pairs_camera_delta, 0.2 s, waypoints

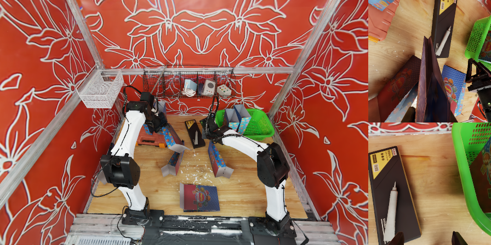R 157 59 946, 6 -4 100, 100 4 -6, 51. L -95 29 818, 46 36 81, 79 -58 -19, 28. Camera 881, -2 -67 -74

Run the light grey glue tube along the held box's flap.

R: position x=-42 y=+3 z=+27 rotation rx=+1.6 ry=+3.4 rz=+0.3 grip=-1 | L: position x=-2 y=-12 z=+7 rotation rx=+0.1 ry=+1.2 rz=-0.1 grip=-4
